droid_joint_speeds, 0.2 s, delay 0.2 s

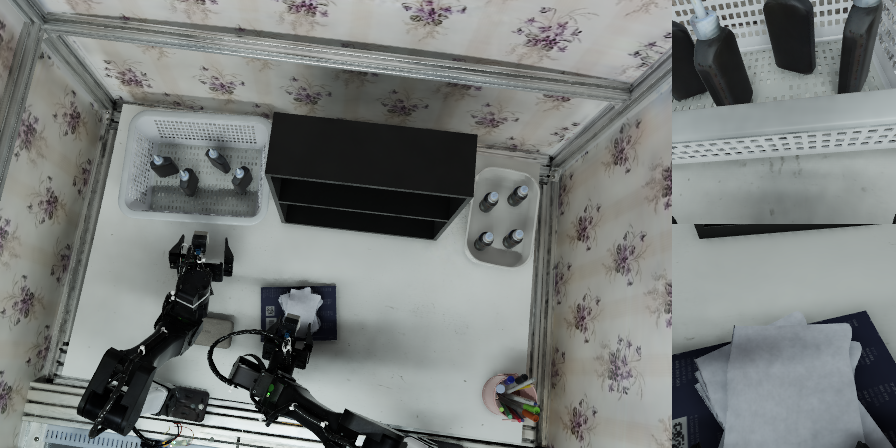R joints 75 116 67 -26 55 71, 227 37 52, 85 -5 -53, -5 -100 1, 66. L joints -12 88 22 40 -21 -2, 375 285 78, 89 18 -41, 14 -98 -13, 94. Camera 157 -62 1481, 22 4 -97, 20 -98 1

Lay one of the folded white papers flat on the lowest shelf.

[-0.03, -0.21, -0.02, 0.04, -0.03, -0.06, 0.33, 0.00, 0.00, 0.00, 0.00, 0.00, 0.00, 0.01]
